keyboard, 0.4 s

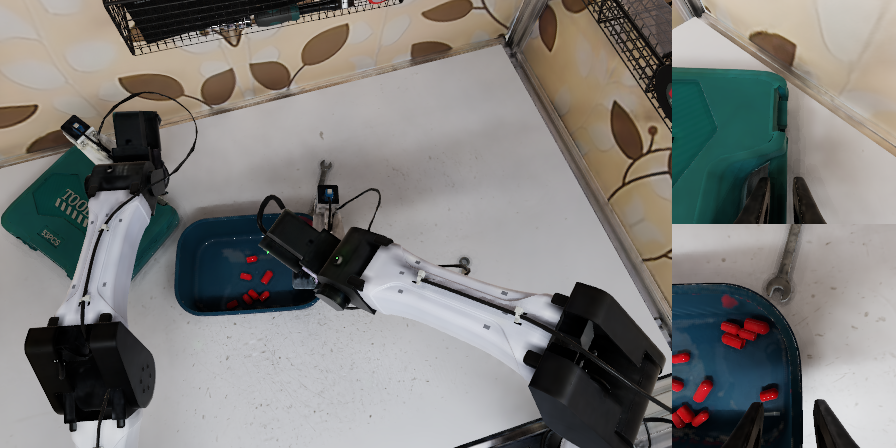R -25 704 217, -13 92 38, 99 12 5, 36. L -394 718 390, -62 66 42, 55 -1 83, 20. Camera 768, 0 93 37, 100 0 0

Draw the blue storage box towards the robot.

R> x1 L> f2 s2 k1 l1 x3
